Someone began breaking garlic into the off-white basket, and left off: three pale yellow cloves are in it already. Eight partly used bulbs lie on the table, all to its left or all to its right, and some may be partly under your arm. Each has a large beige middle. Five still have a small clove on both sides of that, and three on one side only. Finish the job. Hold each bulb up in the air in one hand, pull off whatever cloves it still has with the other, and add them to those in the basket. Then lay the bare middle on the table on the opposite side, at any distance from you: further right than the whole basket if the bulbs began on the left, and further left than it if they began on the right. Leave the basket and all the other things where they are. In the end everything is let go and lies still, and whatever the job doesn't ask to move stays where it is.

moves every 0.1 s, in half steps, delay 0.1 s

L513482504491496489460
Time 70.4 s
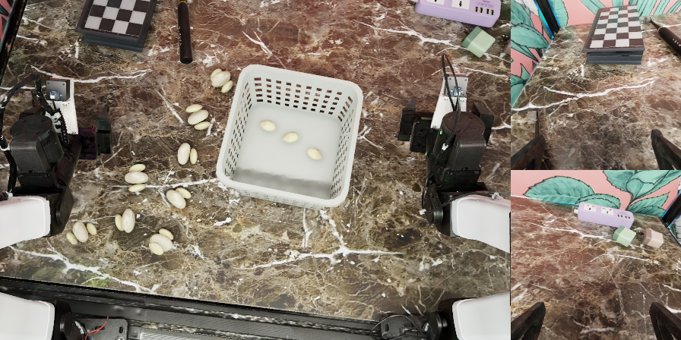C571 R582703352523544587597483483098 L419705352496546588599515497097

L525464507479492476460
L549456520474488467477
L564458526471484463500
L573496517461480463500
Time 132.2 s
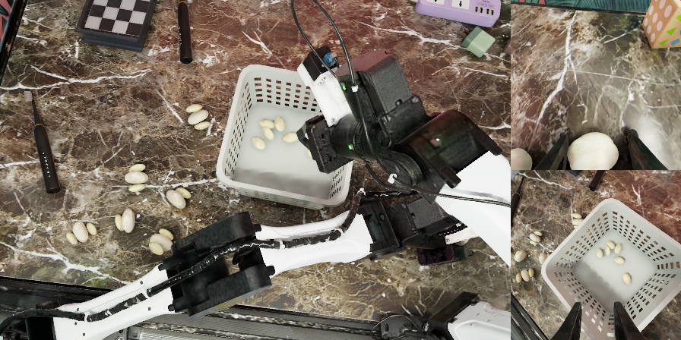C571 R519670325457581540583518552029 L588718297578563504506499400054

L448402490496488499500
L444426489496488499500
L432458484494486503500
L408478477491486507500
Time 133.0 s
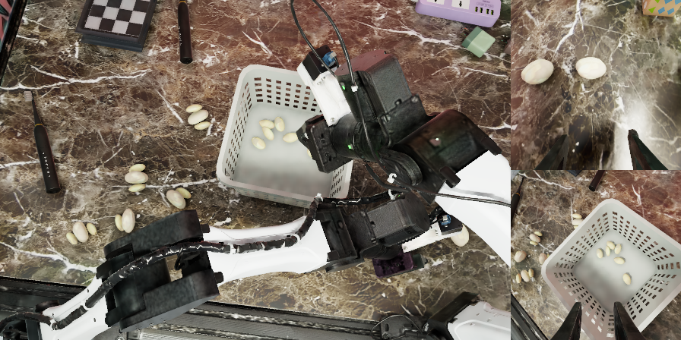C571 R519670325457581540583518552029 L565711293569572508517495402054

L442450487497486494500
L440454491497486494500
L435458494497484494500
L414466489496484499500
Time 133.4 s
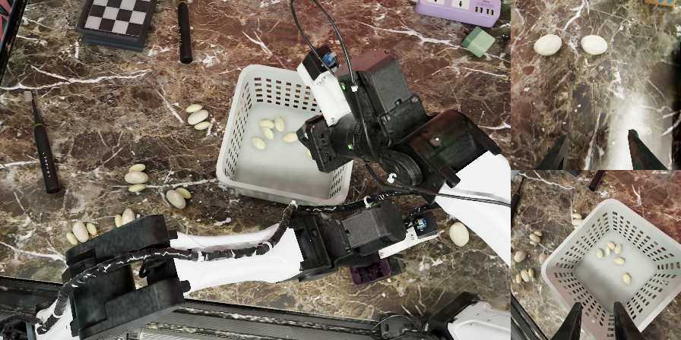C571 R519670325457581540583518552029 L555709290566574511523494403054

L435462494496486497500
L437458500498486496500
L428464503496484499500
L406474504496482502500
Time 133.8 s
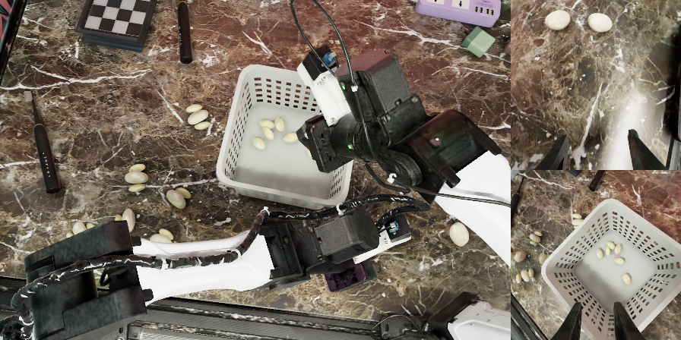C571 R519670325457581540583518552029 L544708288564576513528493404054

L424474507496484502500
L423474514496482502500
L417478514497482504500
L397484515495480507500
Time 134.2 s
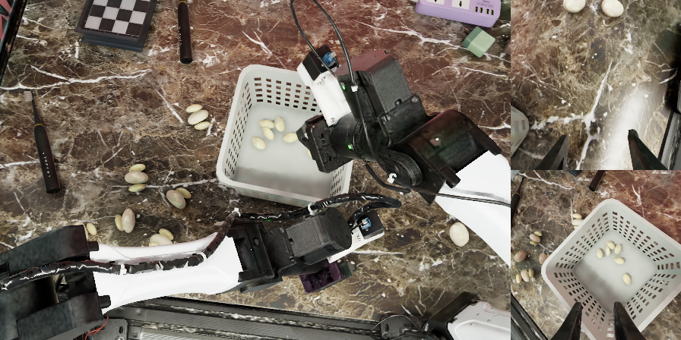C571 R519670325457581540583518552029 L533706289561578516533493406054

L417484512495484505500
L417482514495484505500
L413486513495484507500
L395490513495482509500
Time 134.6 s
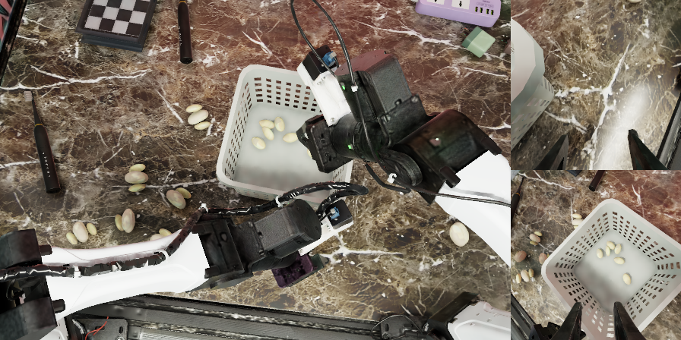C571 R519670325457581540583518552029 L522704292557580519540493409054

L414490509495486507500
L415492511495486509500
L411496513495486509500
L395500515493484511500
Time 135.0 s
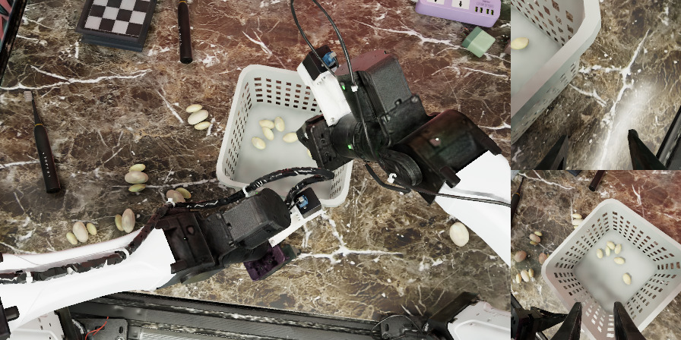C571 R519670325457581540583518552029 L510702295553582522547493412054

L414498507495488509500
L418498508497490508500
L412502509495490509500
L397506515495486511500
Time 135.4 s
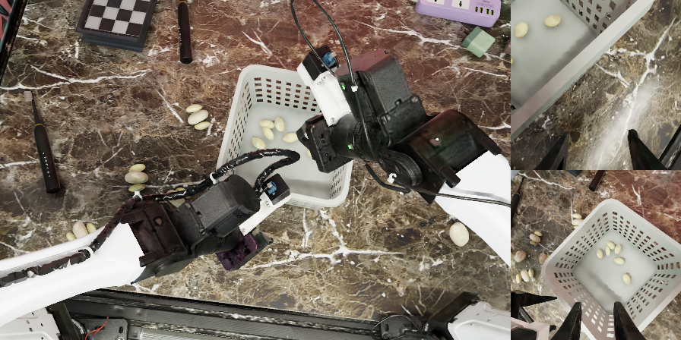C571 R519670325457581540583518552029 L498701299548584525554494416054

L416504508495490509500
L422504506495492509500
L418506508493492509500
L403508514493488509500
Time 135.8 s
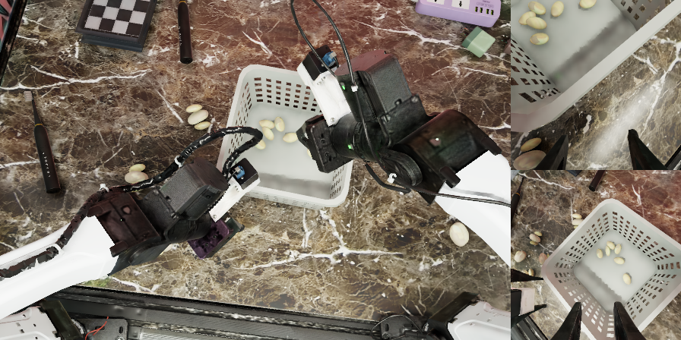C571 R519670325457581540583518552029 L486701304542586528561496421054

L424506503495492507500
L428512501495494507500
L432516502495496507500
L428518505493494507500
